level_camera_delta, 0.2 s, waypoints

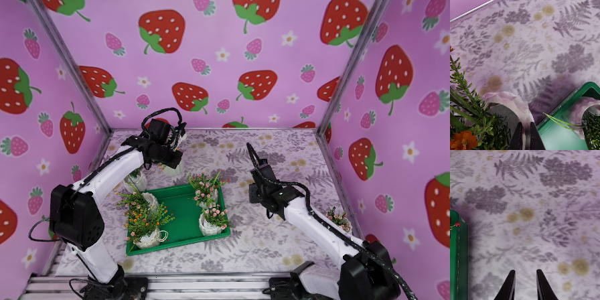R 125 746 427, -8 79 61, 100 4 7, 23. L -189 709 544, 27 85 46, 87 -1 -50, 9. Camera 887, 0 77 64, 100 0 0

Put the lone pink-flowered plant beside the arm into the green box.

R538500483493513500502 L513485459504513499491
